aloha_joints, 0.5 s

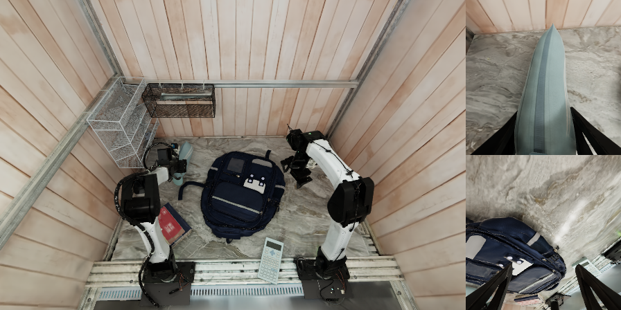R joints 13 109 102 -85 -2 78, 337 -221 155, -5 4 -100, -91 -42 3, 93. L joints 6 112 66 1 8 7, 504 336 57, 72 -7 -70, -9 -100 1, 68. Camera -117 52 888, 63 -1 -78, -2 -100 0
[0.113, 1.950, 1.158, 0.022, 0.145, 0.128, 0.73, 0.229, 1.897, 1.785, -1.487, -0.035, 1.365, 0.99]

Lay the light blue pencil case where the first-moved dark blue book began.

[-0.074, 1.565, 1.064, -0.259, 0.267, 0.250, 0.51, 0.229, 1.897, 1.785, -1.486, -0.035, 1.365, 1.00]
